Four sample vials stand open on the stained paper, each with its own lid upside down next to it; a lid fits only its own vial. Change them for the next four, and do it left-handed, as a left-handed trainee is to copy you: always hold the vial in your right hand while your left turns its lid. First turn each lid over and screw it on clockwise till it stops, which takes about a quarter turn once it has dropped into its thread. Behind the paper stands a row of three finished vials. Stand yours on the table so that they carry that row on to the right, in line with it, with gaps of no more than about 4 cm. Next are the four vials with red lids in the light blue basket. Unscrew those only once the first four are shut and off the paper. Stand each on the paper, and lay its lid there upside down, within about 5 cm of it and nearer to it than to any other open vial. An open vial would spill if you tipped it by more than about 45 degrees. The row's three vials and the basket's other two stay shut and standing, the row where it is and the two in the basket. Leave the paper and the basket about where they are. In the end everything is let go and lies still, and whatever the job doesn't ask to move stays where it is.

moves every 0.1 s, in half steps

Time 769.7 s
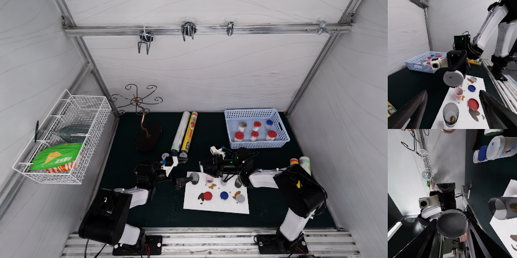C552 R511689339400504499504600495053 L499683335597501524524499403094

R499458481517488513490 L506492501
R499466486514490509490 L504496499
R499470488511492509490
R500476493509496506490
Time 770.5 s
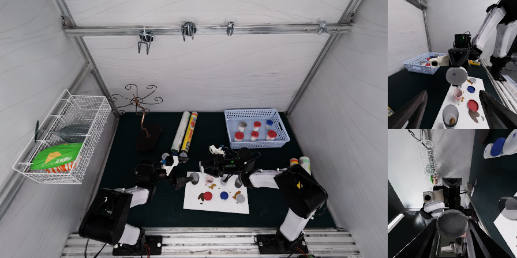C552 R511684337400500494500600500053 L500683335597500523523500403094

R500496503
R498498504
R498498504
R498498504
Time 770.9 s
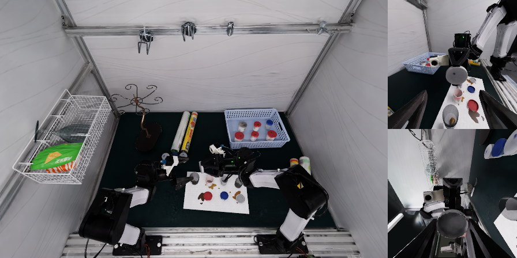C552 R511684337400500494500600501053 L500683335597500523523500403094

hold
hold
hold
L513498501
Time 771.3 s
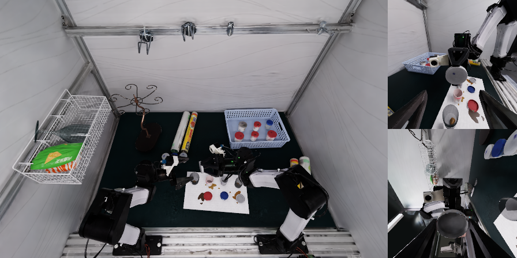C552 R511684337400500494500600501053 L500683334597500522522500403094

L527496500
L543494501
L547496508
L543502516498494501500
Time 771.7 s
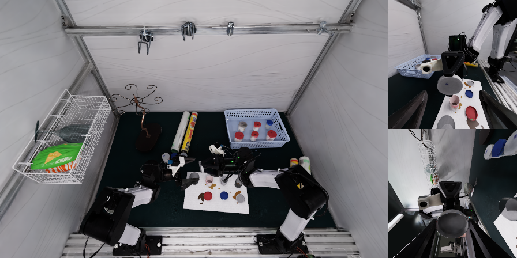C552 R511684337400500494500600501053 L507681333598499518518501402094

L535506522497492502500
L524508522497490502500
L516506518498490501500
L507506513500492503500
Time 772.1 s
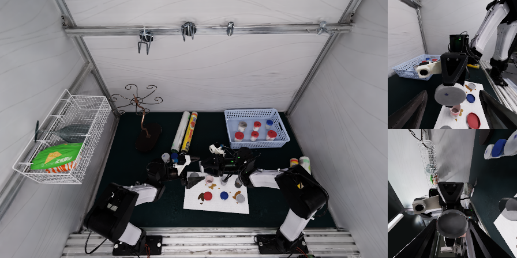C552 R511684337400500494500600501053 L512681334598499520520500402094

L501506512500494503500
L498502511
L499502508
L497504507
